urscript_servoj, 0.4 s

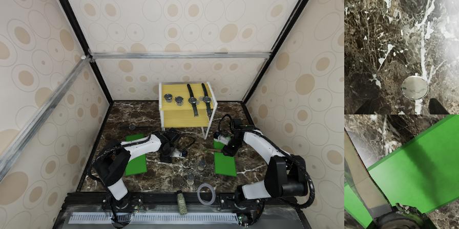R joints 4 83 55 -57 -3 -47, 250 -281 87, 6 6 -100, 77 -64 1, 44. L joints -44 96 60 -43 6 55, 225 62 55, 5 -20 -98, -99 15 -8, 58. Camera -119 53 876, 64 0 -77, 0 -100 1
servoj([0.0714, 1.4432, 0.9595, -1.0025, -0.0495, -0.8198]) # right
rq_move(136) # right
servoj([-0.7725, 1.6823, 1.0471, -0.7492, 0.0991, 0.9571]) # left
rq_move(97) # left

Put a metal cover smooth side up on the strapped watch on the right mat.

servoj([0.0887, 1.4749, 0.8848, -0.9554, 0.0088, -0.8225]) # right
rq_move(151) # right
servoj([-0.8115, 1.7705, 1.1260, -0.9075, 0.0107, 1.0598]) # left
rq_move(99) # left
